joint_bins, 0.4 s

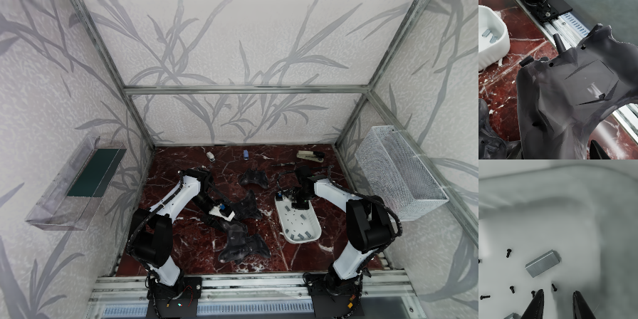R joints 12 103 64 -43 -7 -75, 329 -210 36, 11 15 -98, 99 -5 11, 23. L joints -18 98 74 -85 49 113, 189 105 165, -46 -64 -62, -83 56 3, 51. Camera -82 64 912, 62 -2 -79, -2 -100 0

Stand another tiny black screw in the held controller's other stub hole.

128 128 127 129 128 129 65 128 128 128 128 128 128 33
